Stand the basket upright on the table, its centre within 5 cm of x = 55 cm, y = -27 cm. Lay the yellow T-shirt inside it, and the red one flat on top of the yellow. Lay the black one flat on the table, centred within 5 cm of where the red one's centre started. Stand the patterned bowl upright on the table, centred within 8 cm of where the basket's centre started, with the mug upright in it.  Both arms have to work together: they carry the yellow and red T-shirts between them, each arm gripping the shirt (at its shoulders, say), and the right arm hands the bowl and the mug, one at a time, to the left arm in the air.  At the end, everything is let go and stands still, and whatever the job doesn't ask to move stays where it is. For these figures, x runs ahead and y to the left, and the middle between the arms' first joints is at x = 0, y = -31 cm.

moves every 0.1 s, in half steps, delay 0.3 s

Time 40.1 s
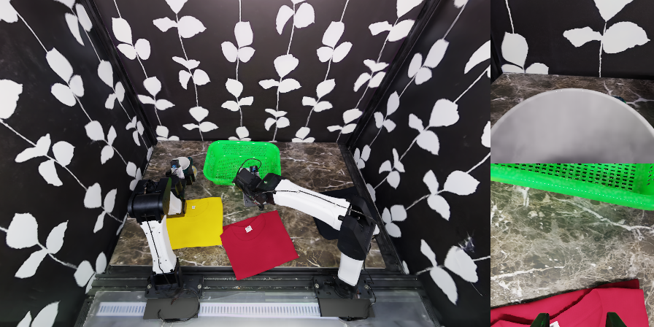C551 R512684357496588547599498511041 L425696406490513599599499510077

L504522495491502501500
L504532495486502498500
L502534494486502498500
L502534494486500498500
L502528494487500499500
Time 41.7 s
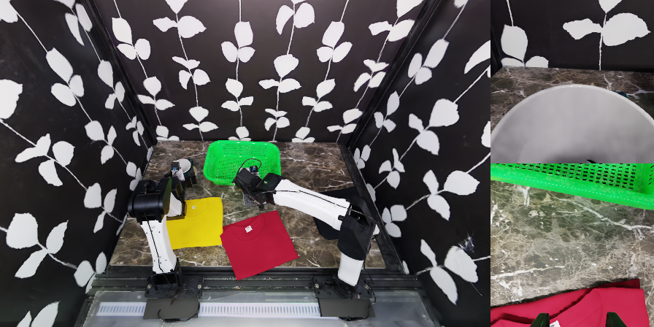C551 R512684356496588547599498511041 L425701401490518598599499510091

R425538497 L477466398463500496489
R391556496 L466502399436500493483
R374568496 L468546389411502489489
R375568498503506499500 L472584378391506485483
R385564500503508499500 L476594369382506482488
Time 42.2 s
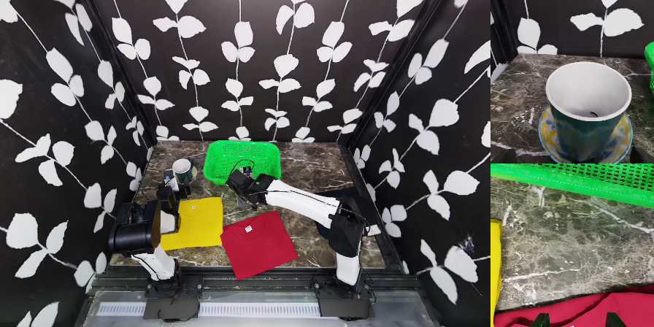C551 R501688356494589546599499514041 L422687381487525596599500513075

R422548500503510497500 L478586359381506479483
R449532503502510494500 L483570352385506479489
R488518502501508492500 L496556368406508481490
R507508503503508493500 L507548388427508483500
R520508499501506492500 L516538420450508486500
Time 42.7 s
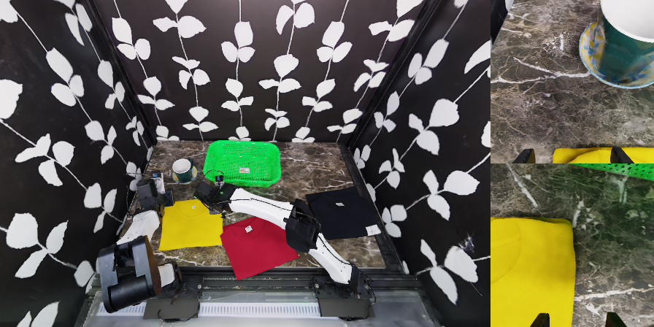C551 R475700356492589546599502514041 L412695364488574566599503516048

R517506501503506493500 L512518451471506492500
R514506502503504493500 L505502478486504497500
R514506502502504494500 L499494491
R510506502502504494500 L496492498
R508506501 L496490500
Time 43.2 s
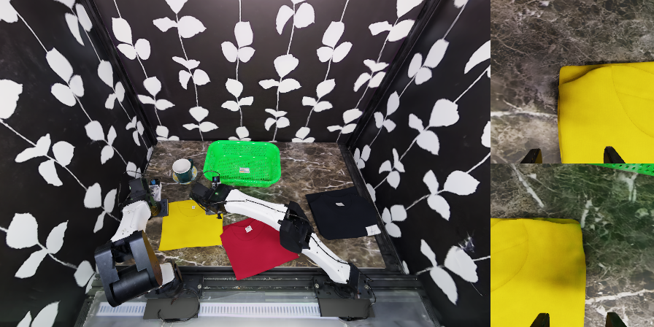C551 R475701356494589546599500512041 L413702350496592540599500511044

R506504500 L497492503
R503504499 L498496499
R501504498
R499504497
R499504497
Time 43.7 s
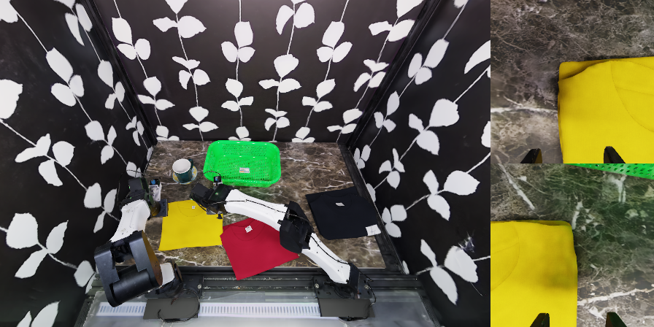C551 R476701357497588547599498510041 L413701350496592540599500511044

R499504497
R500504500
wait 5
R495516511 L495516513
R492532520 L488532523
R487556538 L485558537
R480568548500496504500 L483574547504502502500
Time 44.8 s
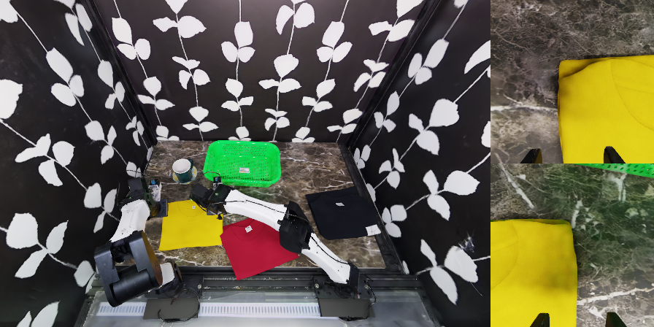C551 R476702356497588547599498510041 L412701350496592539599500511044

R480556554501496507500 L486570544506502502500
R482542553502498510500 L491564537506502502500
R482518538502496510500 L498540525507502503500
R481510525501496509500 L501526518507502503500
R486510514500496506500 L503514508
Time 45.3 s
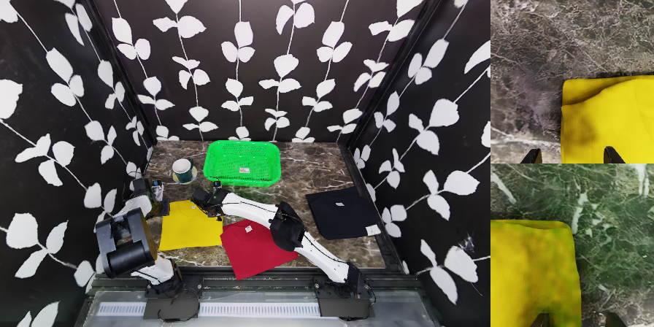C551 R476716362500589546599495510041 L410714356497593537599499511044

R489510511 L504514500
R494510508 L509514495
R495510507 L509514493
R497510507 L509514493
R498510506 L510514491
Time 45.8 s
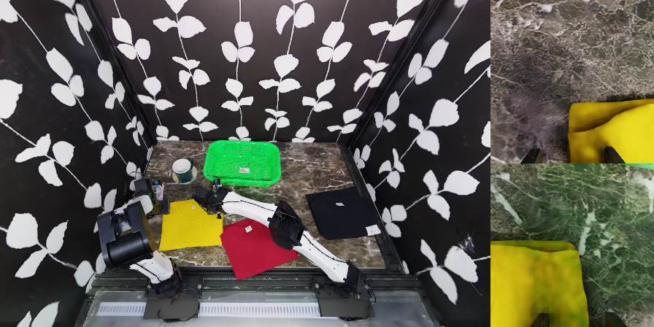C551 R474716364497588548599498510041 L408716359496591540599500511044

R499508502 L508514490
R502508501 L508512490
R503508499498500499460 L508512490494502498460
R503508499499500497460 L508510490494500498460
R506508496498500495481 L502508490494500500478
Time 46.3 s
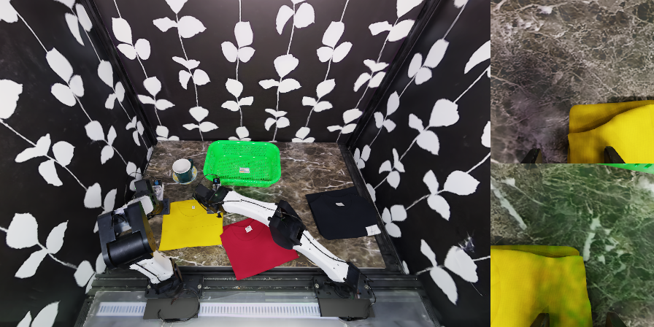C551 R473716365495588548599499512041 L408716360495591542599500511044

R512506496499502493491 L498508488496498500491
R510506496498502495491 L500508489496498498491
R510506496500502496491 L500508489496498498491
R518486499 L506486492
R523466501 L514466493
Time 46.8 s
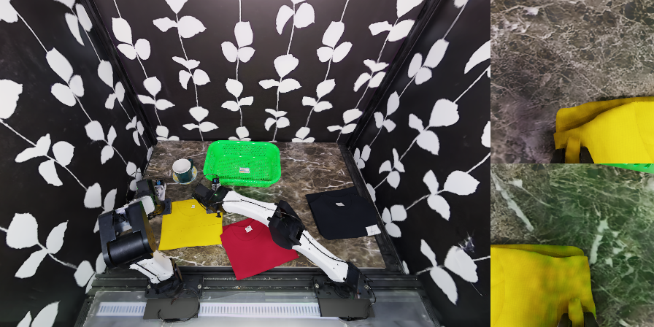C551 R472716365493588547599501513010 L410716360497591542600500509009

R533434503 L522434498
R543402505 L530402501
R541390510 L527396509
R530382517504504506491 L517406511
R516388519509504510491 L502434510505496504491
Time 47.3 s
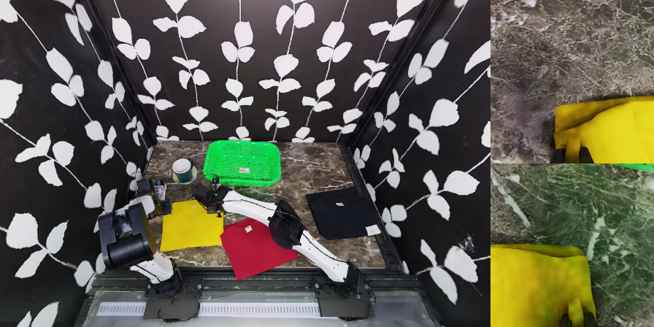C551 R475716364497589545599496514010 L413713358498593538600498509009

R505394519512502513491 L494452510507496505491
R502402522514504514491 L490458513508498508491
R501406524514504514491 L489458517511498509491
R500410526514504514491 L487458521511500509491
R498410525515506515491 L486456523513500510491
